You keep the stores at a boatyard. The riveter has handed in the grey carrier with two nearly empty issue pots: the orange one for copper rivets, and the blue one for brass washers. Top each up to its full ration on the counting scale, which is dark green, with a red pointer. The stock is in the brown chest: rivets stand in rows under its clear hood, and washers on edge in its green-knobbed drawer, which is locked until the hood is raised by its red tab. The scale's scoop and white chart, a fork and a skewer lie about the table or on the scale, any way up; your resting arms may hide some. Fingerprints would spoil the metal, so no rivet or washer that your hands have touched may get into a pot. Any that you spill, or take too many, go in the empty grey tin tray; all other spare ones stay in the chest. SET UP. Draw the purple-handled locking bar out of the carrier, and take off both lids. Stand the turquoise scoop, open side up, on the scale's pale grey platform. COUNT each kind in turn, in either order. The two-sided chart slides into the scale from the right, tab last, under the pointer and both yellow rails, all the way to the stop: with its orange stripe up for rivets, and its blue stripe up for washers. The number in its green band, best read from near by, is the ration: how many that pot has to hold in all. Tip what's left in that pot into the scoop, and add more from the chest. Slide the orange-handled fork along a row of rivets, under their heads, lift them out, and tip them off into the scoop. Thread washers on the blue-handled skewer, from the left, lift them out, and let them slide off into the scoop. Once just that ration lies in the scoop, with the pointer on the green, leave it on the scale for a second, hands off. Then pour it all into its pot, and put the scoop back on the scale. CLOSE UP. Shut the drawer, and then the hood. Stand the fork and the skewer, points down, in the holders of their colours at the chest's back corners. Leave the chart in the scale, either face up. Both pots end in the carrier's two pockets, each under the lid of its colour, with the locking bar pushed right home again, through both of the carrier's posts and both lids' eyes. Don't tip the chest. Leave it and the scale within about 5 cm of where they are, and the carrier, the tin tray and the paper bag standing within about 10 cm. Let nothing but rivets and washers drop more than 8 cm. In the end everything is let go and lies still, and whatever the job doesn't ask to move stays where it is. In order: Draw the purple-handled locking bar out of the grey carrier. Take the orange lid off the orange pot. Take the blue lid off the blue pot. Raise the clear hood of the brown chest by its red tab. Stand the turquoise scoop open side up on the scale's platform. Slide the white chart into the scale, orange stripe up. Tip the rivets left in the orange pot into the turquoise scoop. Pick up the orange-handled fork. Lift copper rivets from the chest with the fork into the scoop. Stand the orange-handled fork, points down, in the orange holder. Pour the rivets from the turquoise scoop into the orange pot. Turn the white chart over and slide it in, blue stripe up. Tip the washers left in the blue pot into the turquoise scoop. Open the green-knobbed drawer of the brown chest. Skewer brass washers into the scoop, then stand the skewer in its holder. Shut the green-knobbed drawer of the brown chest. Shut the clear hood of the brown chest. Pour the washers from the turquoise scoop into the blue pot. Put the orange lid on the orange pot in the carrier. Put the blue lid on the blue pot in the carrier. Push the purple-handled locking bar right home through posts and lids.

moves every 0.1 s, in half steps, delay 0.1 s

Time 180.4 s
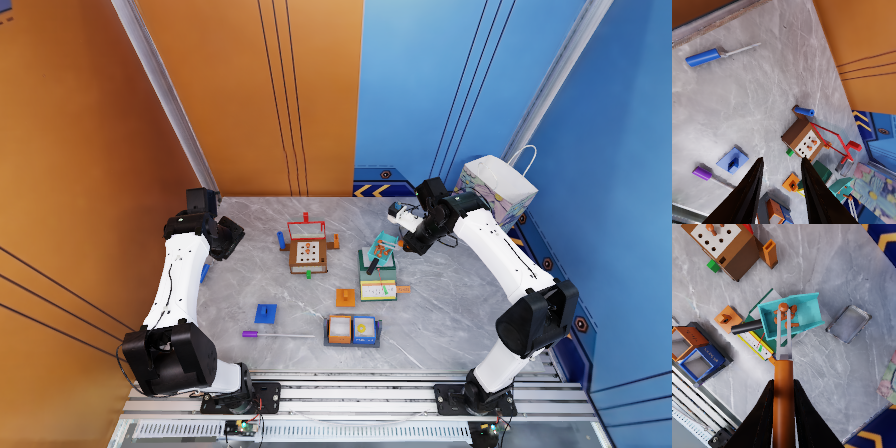C550 R550668369477594524568497574018 L429664369505586551555456571038

R507510482473506475490
R509510482473506475490
R512514477476506480490
R515518473480504484490
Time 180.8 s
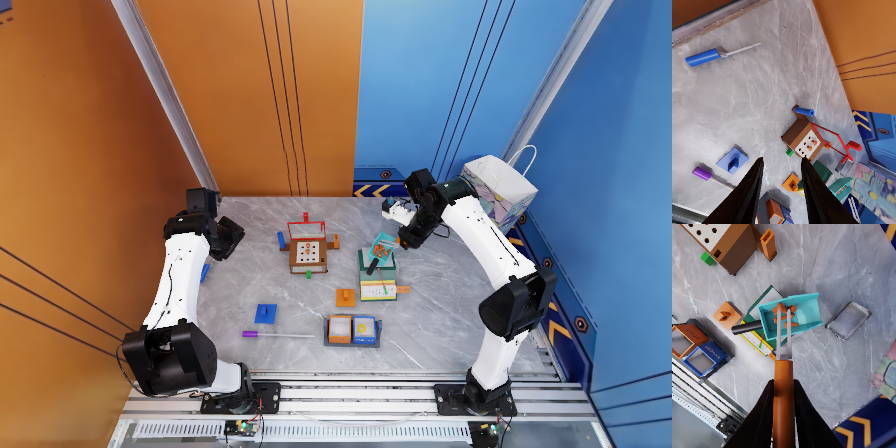C550 R548666371485597518568497574018 L429664369505586551555456571038

R517518472484504489490
R514514479488504490490
R509512484490504492490
R509512486493504493490
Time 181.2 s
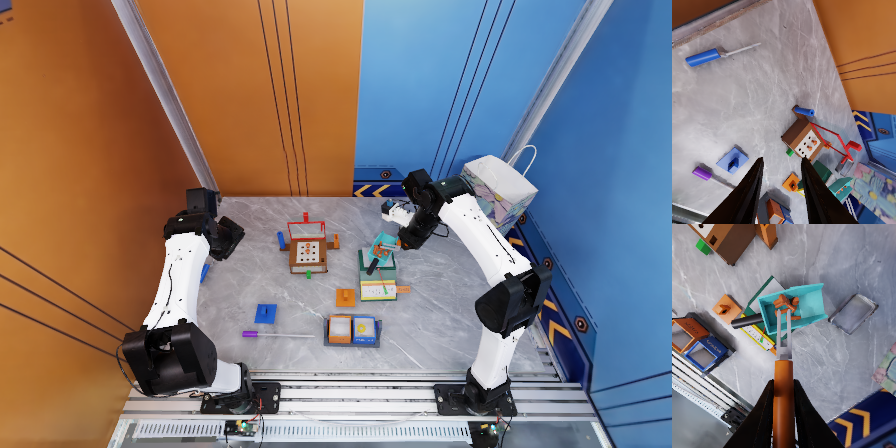C550 R549667369488598514568498573018 L429664369505586551555456571038

R506512489493502495490
R504510491495502495490
R503510493
R501508496
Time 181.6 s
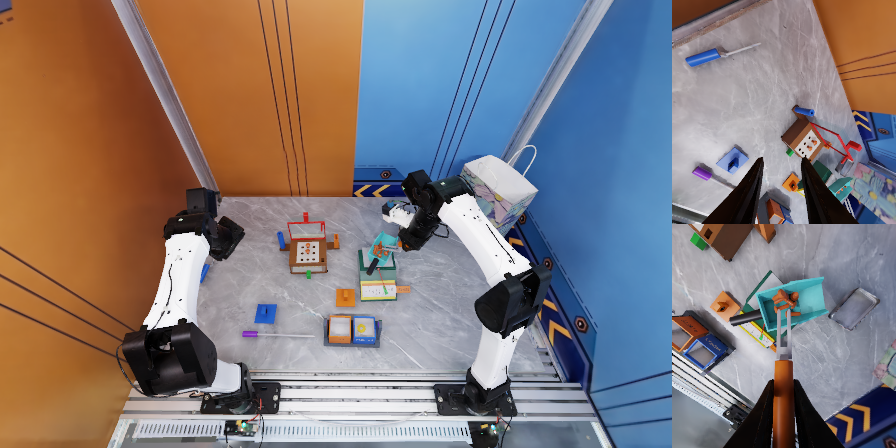C550 R550667368490599512569498572018 L429664369505586551555456571038

R502506498
R502504498
hold
hold
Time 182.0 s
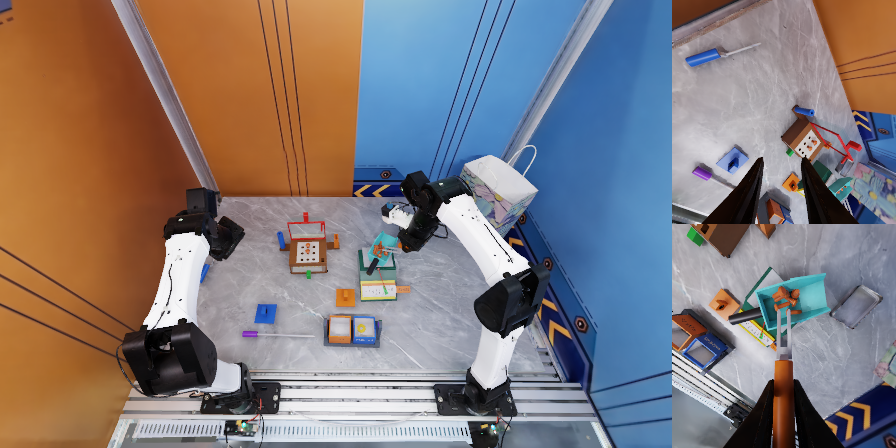C550 R550668368491599511569498572018 L429664369505586551555456571038

hold
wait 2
R500474502 L526494499503502493500
R500450502 L553488498506504489500
R487424527518510517490 L593480494512508477489
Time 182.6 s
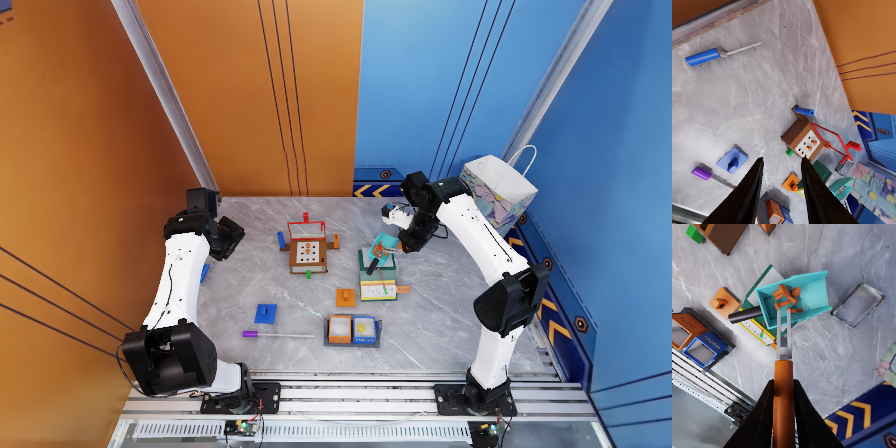C550 R550667368491599511569498572018 L430663369505586551555455570038

R477416546531520533490 L622472490516510470489
R439412520533516554490 L642464488519510463494
R402396497537510574490 L649460490522510459500
R372400503528510590490 L650460494522508455500
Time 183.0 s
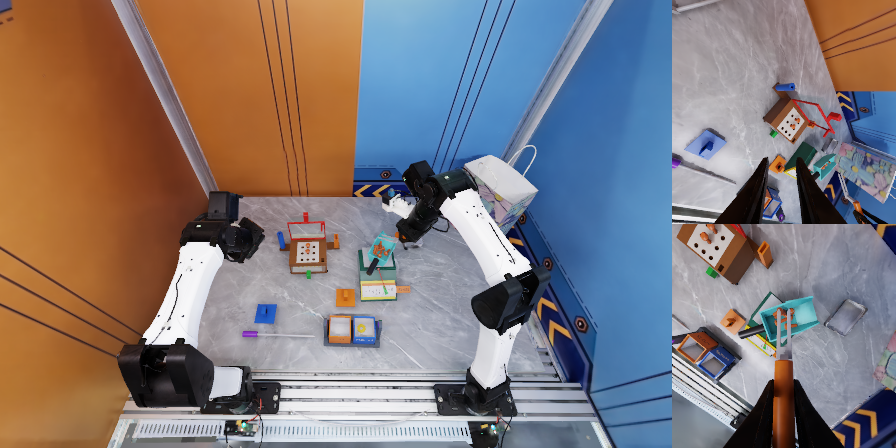C550 R546660371481596520574501567018 L449660367519581555555444563028

R351410528520512600490 L648460497521506453500
R345442521501502594490 L649456501521506453500
R350470496484490581490 L651452502523506453500
R374470472482482563490 L640450505522504455500
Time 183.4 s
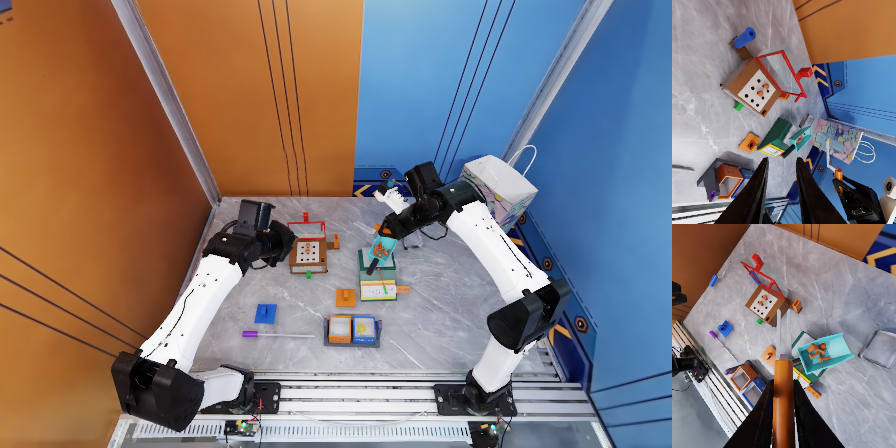C550 R528654371447581526573528563018 L474656364539571559546430554028

R398464468486480550490 L629448505522502457500
R435468480493486534490 L598452509519498463500
R462474493498492523490 L572460514517496472500
R478480502503496516490 L536472517513494481500
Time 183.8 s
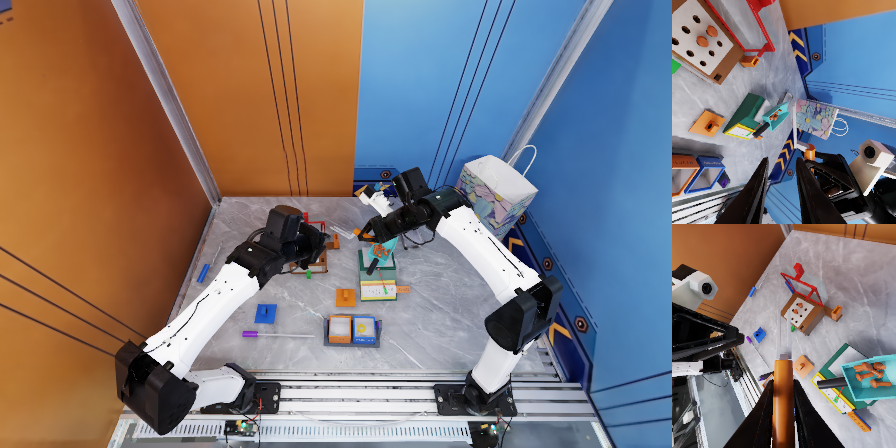C550 R516652366431571515562547563018 L495651361556557560535418545028

R483482506504496511490 L514486520508492488500
R485480505504496511490 L505498515505494495500
R487478505506494511490 L502502512504496497500
R489480504506496509490 L502504512
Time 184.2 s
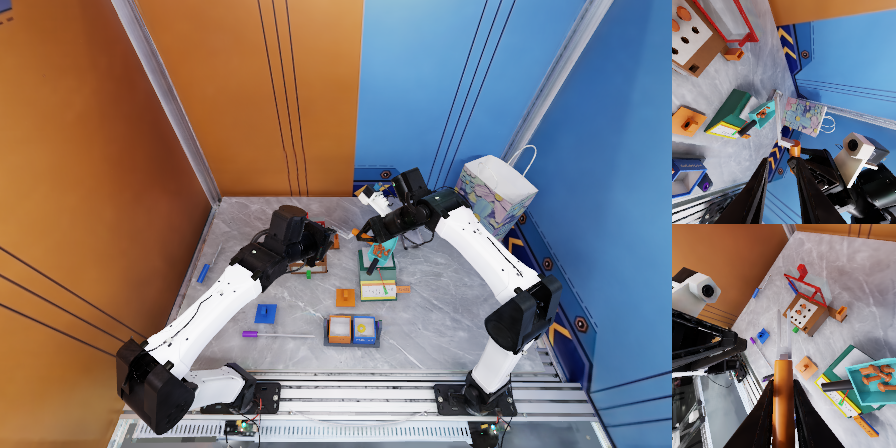C550 R515652366429569514560549563018 L498647363558552563529415543028

R491486504505498505490 L500504510
R495490505 L502504508
R498492502 L501502506
R498494502
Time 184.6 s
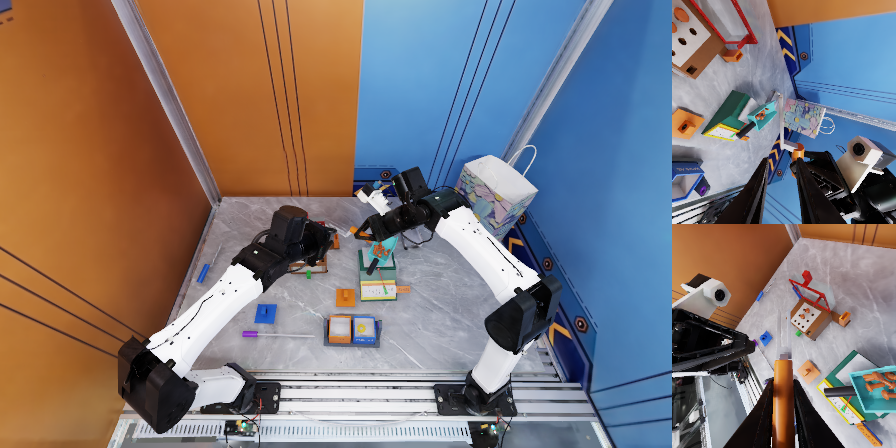C550 R513650366427567514558550565018 L498648364557551564529414543028

R500496500
hold
hold
hold
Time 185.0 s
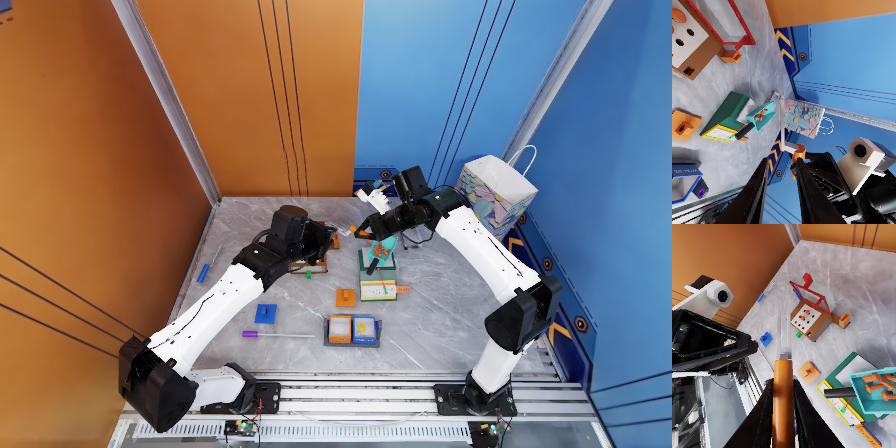C550 R513650366427566514558550565018 L498648364557550565528414542028

L510512510
L519520523
L527528533
L532528536
L531518534
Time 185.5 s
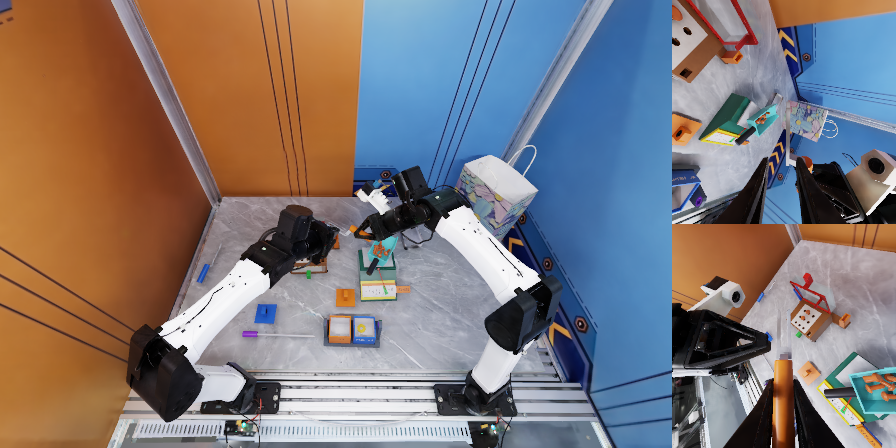C550 R513650366427566514558550565018 L501652368556552564529415544028

L531508534
L521496524505500495500
L513486514505500495500
L506480507
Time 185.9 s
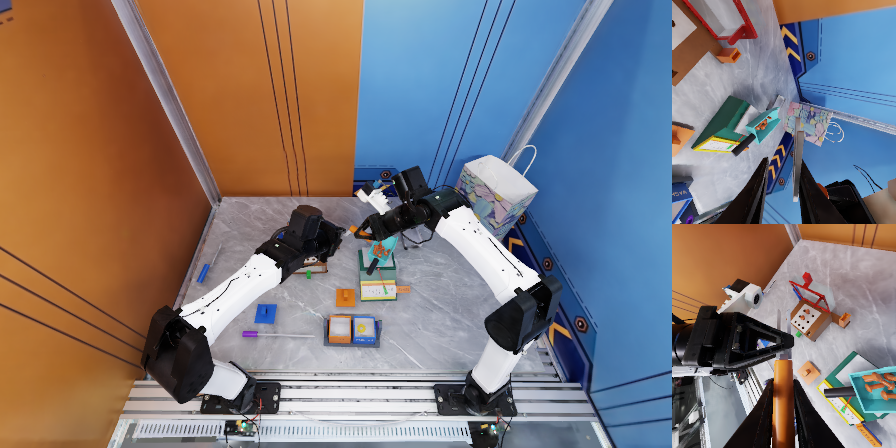C550 R513650366427567514558549565018 L504657372557553563530415544028

L505478503
L505480503
L505480503
L503480504504500497473
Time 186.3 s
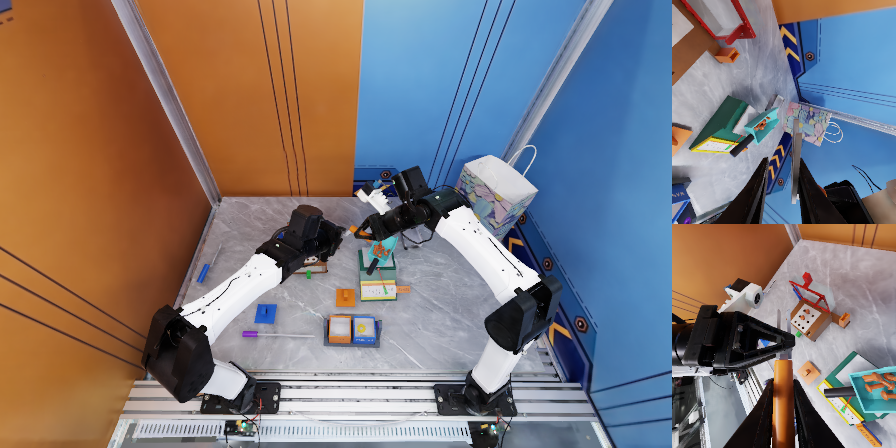C550 R513650366427567514558549565018 L505657372557552564529415544028

L503482504504500497473
L500492500500500500490
hold
hold
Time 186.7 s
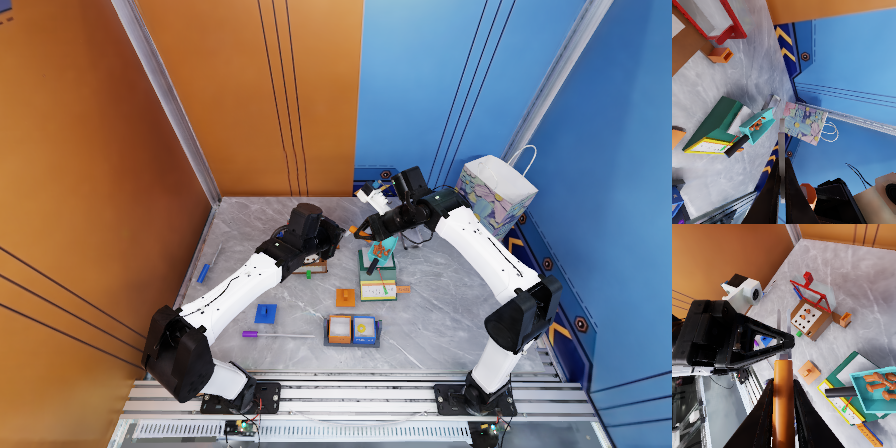C550 R513650366427567514558550565018 L505655373557550565528414543003

hold
hold
hold
hold
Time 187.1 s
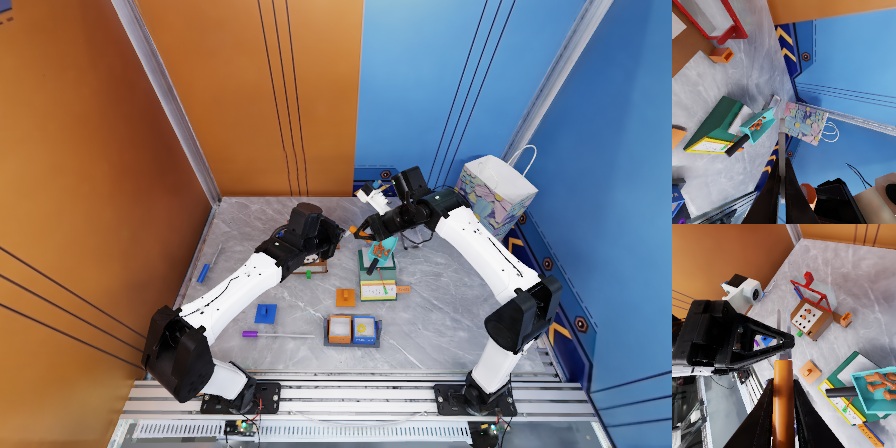C550 R513650366427567514558550565018 L505655373557551565528414543003

R503500504
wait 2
R500500502502500500522
R500500502502500500522
R500500502502500500518
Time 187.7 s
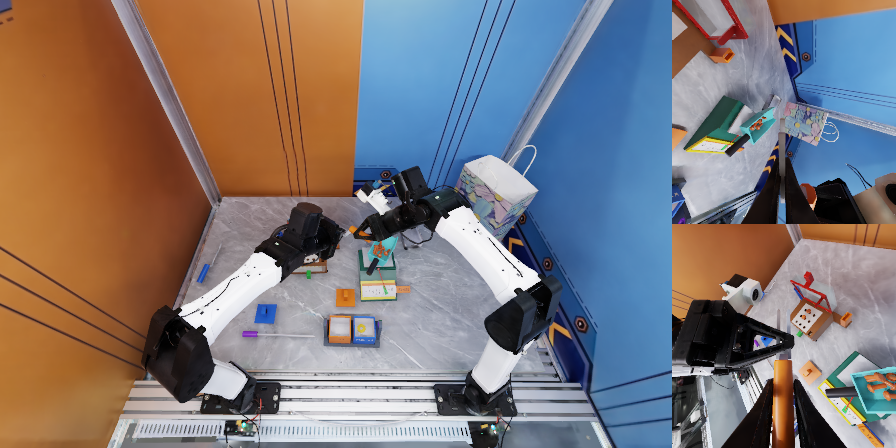C550 R513650366427567514558550565029 L505655373557551564528414543003

hold
hold
hold
R520484496
R540466494
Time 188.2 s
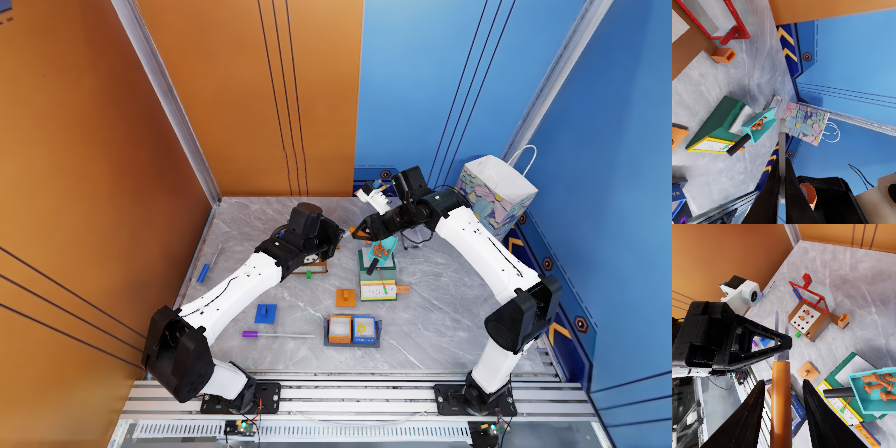C550 R513650366427567515558549565038 L505655373557552564528415544003

R550450484502496502500
R550438476506494501500
R532428445526480497500 L495484485496506503498
R517416423545468493500 L488470470491512506498
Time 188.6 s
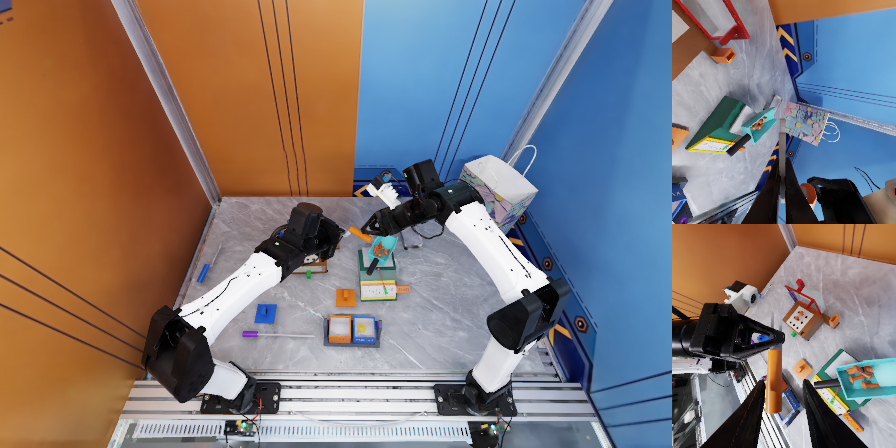C550 R520645367428567517558546567038 L505655372557552564529415544003

R508422417567458489500 L476458442480526514498
R502438418581454486500 L465456417473538520498
R499482433586454483500 L459484396468556523498
R495514454590458482500 L463518379466572523498
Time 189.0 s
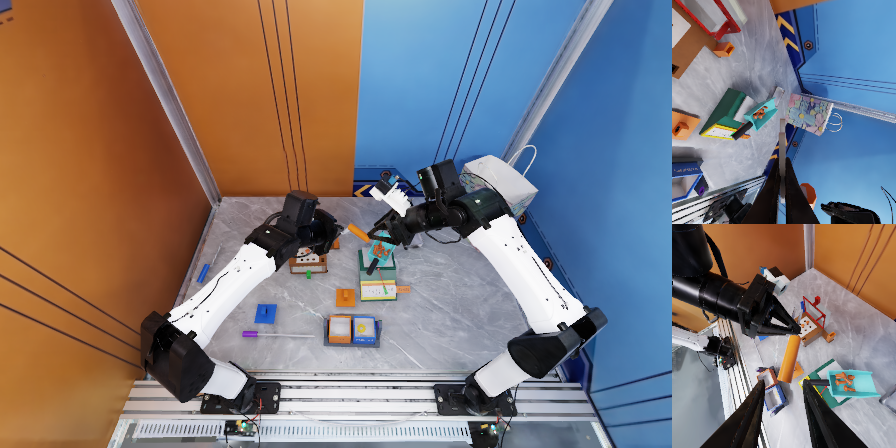C550 R521633354426563524544518588038 L503646368561558555538418543003

R493528473595460485500 L490558367475580517498
R490522482602462490500 L516576364488584511498
R493502487607462497500 L527576391498570502498
R493484487612462500500 L524566418506554499498
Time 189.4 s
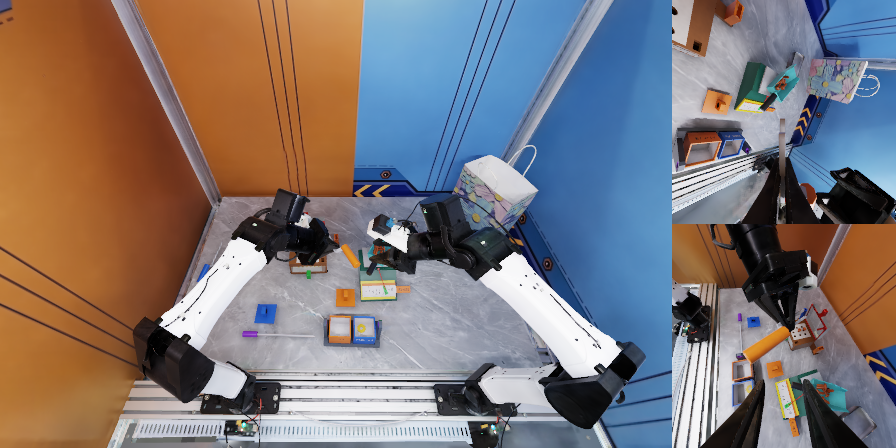C550 R521641345425558532523477595038 L501652353569567527559426533003

R489472486613460504500 L516532450507534494498
R484472483611458504500 L511506471509520494498
R481484477609456503500 L507492482507512493498
R477492468607454503500 L503494483503508495498
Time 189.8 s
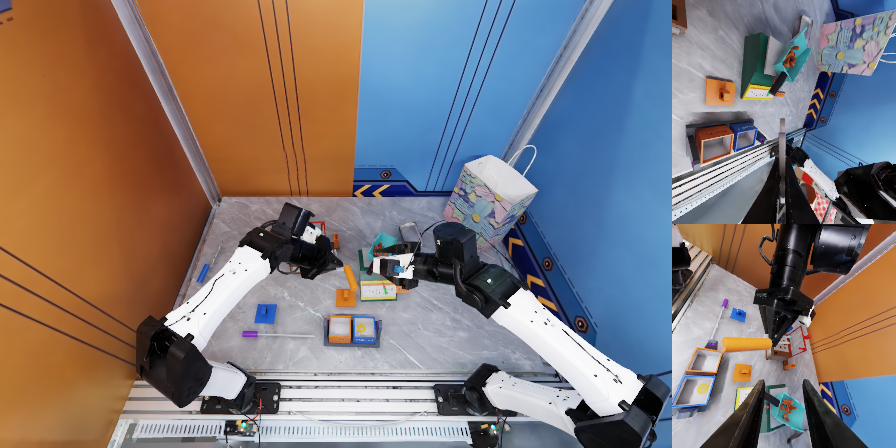C550 R521643341418540541504433574038 L503659347572567516564426521003

R474508454607452505500 L500498482499506496498
R474518444607450507500 L500500482
R477514446595456507500 L499502484
R480504451583462508500 L500504488
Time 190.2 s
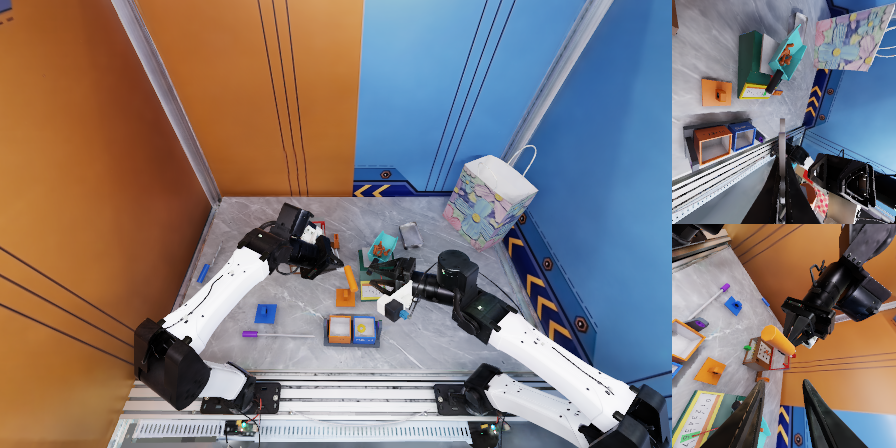C550 R519652334410524536490407535038 L503658346574565516563424519003

R485480468559474511500 L501504494
R490474480538484509500 L500504498
R493474487522490508500
R496484491511494506500
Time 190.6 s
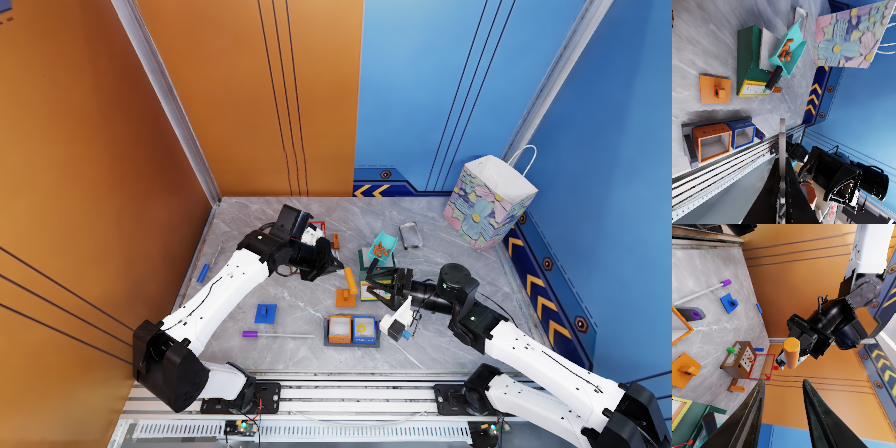C550 R518652330405513530489401507038 L503658345575565515563424519003

R496492491505494503500
R498498490
R498502492
R499502494
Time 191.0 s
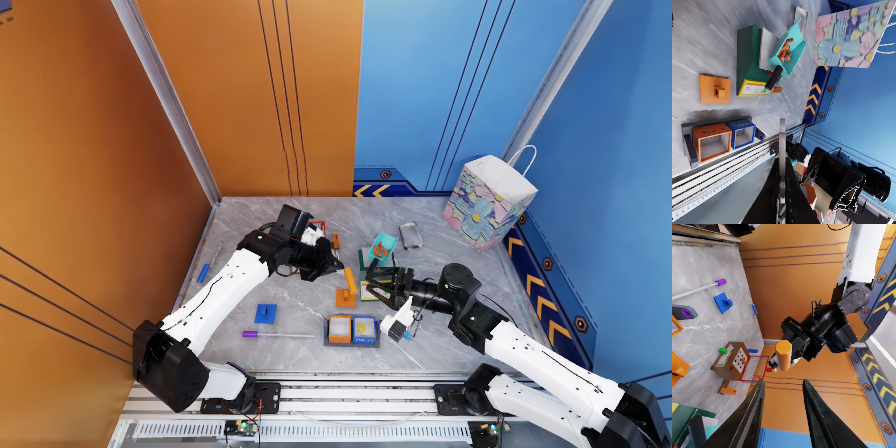C550 R517650330405510528491400503038 L504658345575565515563424519003

hold
hold
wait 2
R485504507
R467506511
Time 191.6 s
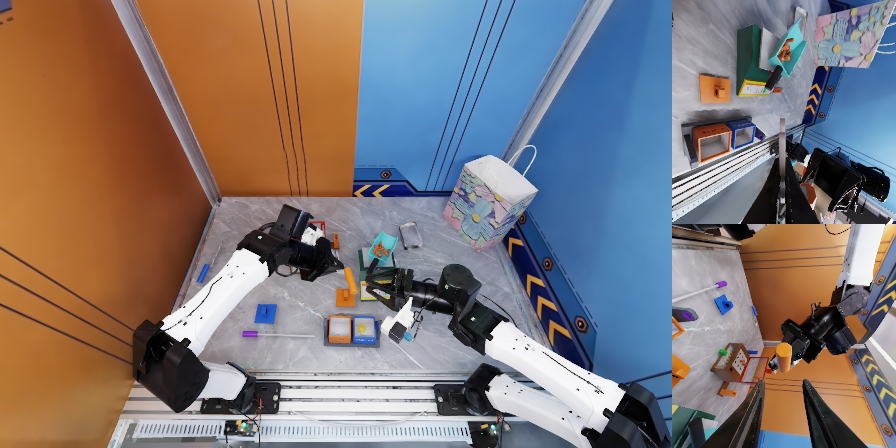C550 R517650329404510527491400503038 L504658345575565515563424519003

R453506518
R448500527
R451484532503508504500
R455476531503508505500
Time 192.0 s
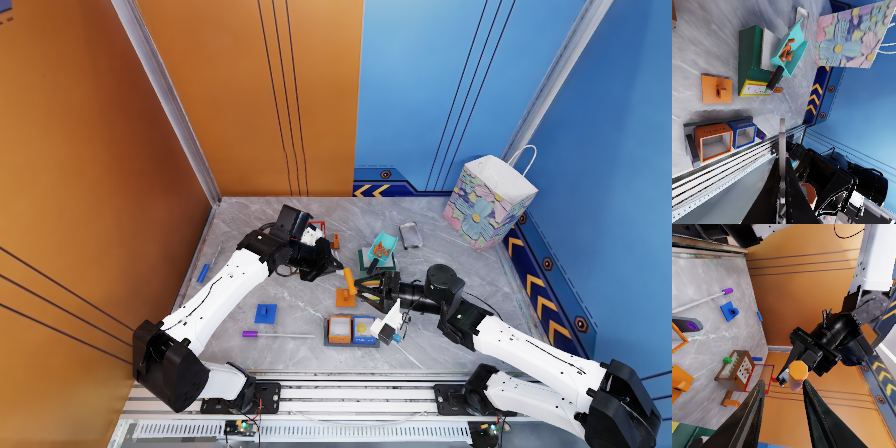C550 R510654329404513524488401505038 L503658345574566514563425519003

R468480525503506505500 L502496502
R484480522503508505500 L502496502
R493478518503508505500 L502496502
R495478515501506504500 L502498502
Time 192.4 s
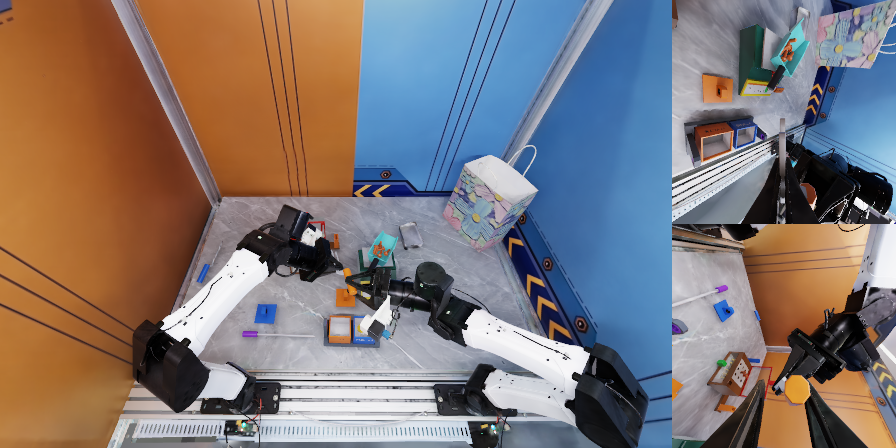C550 R506654331404512525489401504038 L503659344574566514563425519003

R496480513501504504500
R496482513
R498486513
R500494510
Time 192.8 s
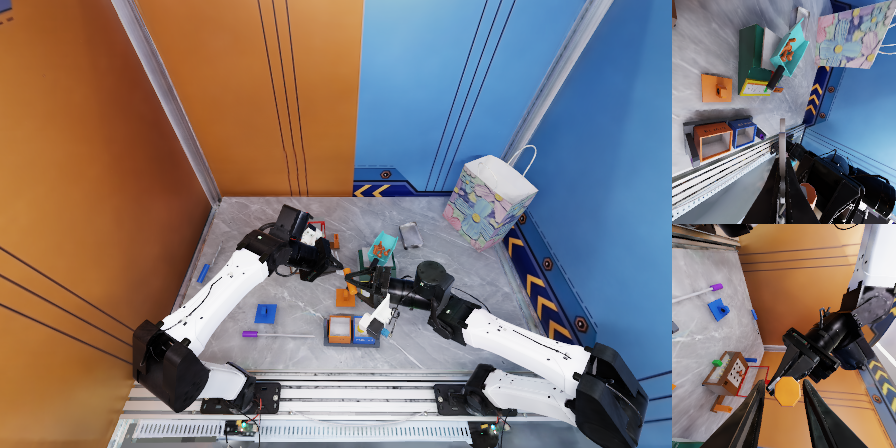C550 R505652331404510526490401504038 L503658345574566514563425519003

R499498506500502500462
R500500502500502500462
R500500502500502500483
R500500502500502500484
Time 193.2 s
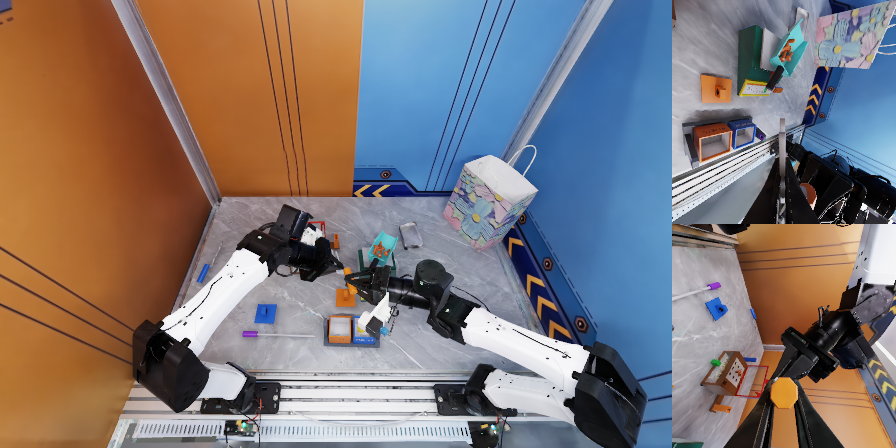C550 R505652332404510526490401504017 L503658345574565515563424519003

R501500504500502500484
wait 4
L500500500500500500522
L500500500500500500522
L500500500500500500516
R499498494
R498496492
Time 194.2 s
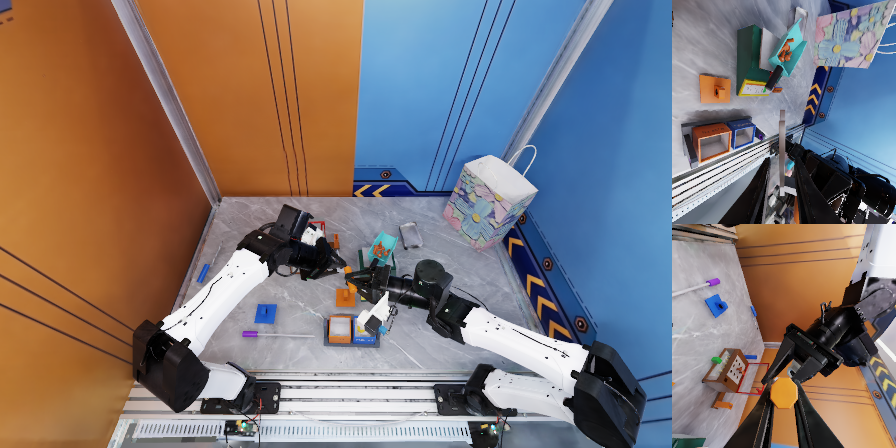C550 R505652333405511529490401505017 L503658345575565515562424519024

R499496494
R501496494 L479486498
R501496496 L458470496
R499496496 L450458494500500502500
R499496496 L448446496507502503500
R502480518488504500490 L463446508514508507500
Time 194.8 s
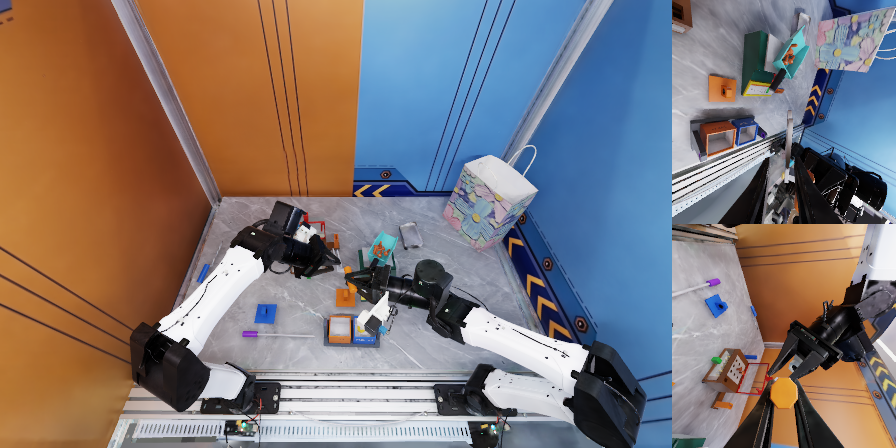C550 R505652333405511528490401505017 L499656346574566515562425521024

R505464544473512499490 L472452522519512513500
R504446581451524498490 L472454565532514526500
R506452609427534494490 L465464601543514540500
R505496626409540494490 L430508616548494554500
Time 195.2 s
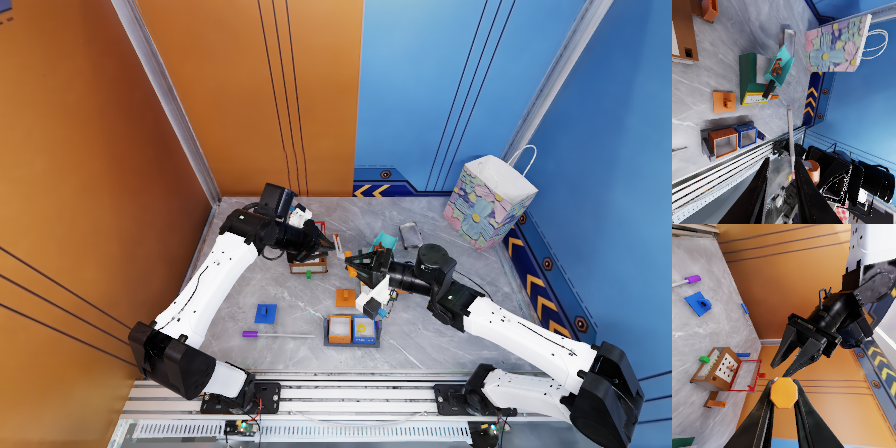C550 R505640341406510533495401514017 L496645352572566520566425508024

R508538629399546494490 L393548609550474563500
R508590633393550495490 L370594585546468566500
R509612637394554499490 L367610578550470565500
R512608640399560506490 L412608579566494562500
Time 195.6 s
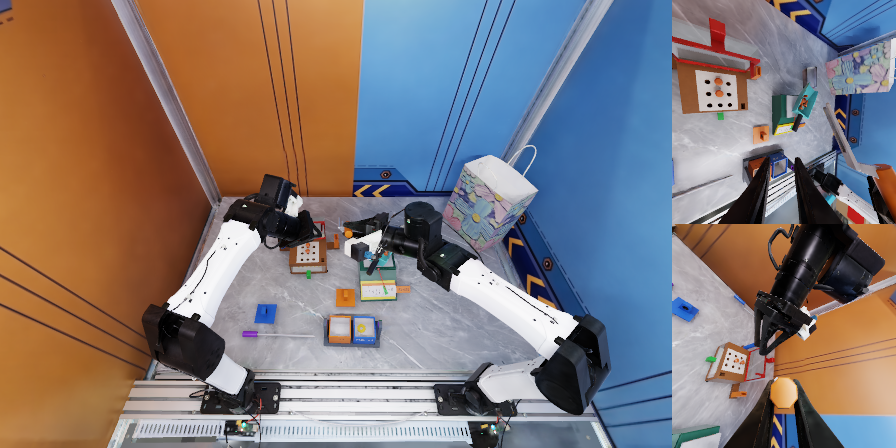C550 R504637362414525544503416553017 L484656366550578538583445502024

R516594640405564513490 L460596586580516561500
R519568633410566520490 L517570586591538555500
R522552628415568525490 L557548578598550552500
R516568619419566533490 L565514571592548541500
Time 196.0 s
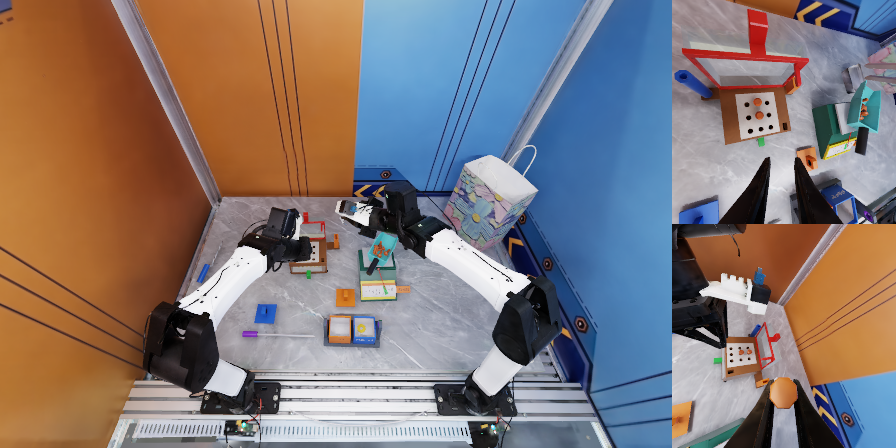C550 R504647385426541554529447580017 L479680372534577554594471482024

R508594611420564537490 L558498566582540532500
R498632590426552535490 L532480559559522521500
R489650576435544533490 L509474547541508512500
R493630546458530525490 L498472533526500507500
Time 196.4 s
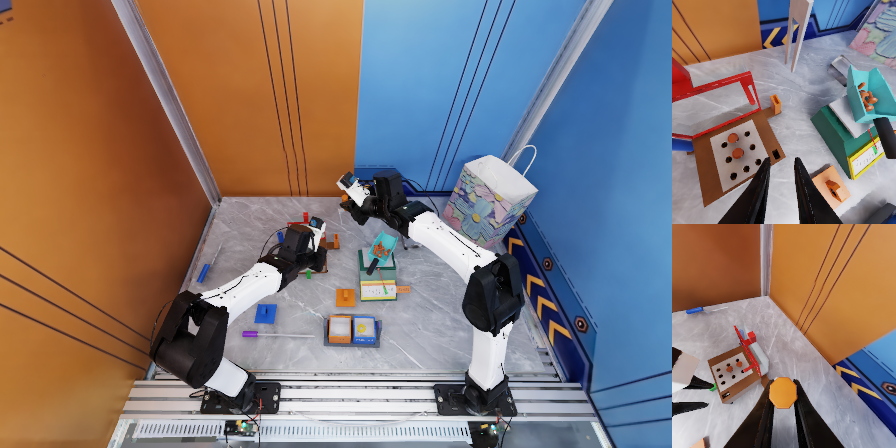C550 R504662404435550557560489579017 L489684378539561568589494454024

R496592529477520517490 L494482522518498507500
R501548516492512510490 L493494514509496506500
R503526514499508506490 L490498512507496507500
R504526511 L491502508505496505500
